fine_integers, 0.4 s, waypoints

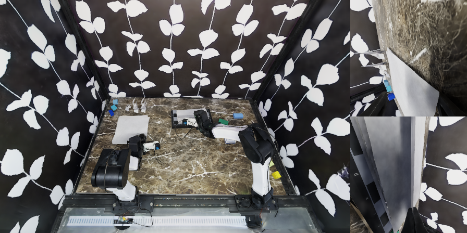R 490 -71 80, 84 -3 -54, 54 3 84, 1. L 350 292 38, 85 -3 -52, -52 2 -86, 66. Camera -134 115 885, 62 -2 -79, -2 -100 2
49025,-7096,7961,15918,16095,8386,107,34977,29245,3846,-15688,16331,-9130,6629

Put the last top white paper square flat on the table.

48927,-7160,7748,15836,16209,8328,1174,34978,29400,3838,-15731,16172,-9081,5186
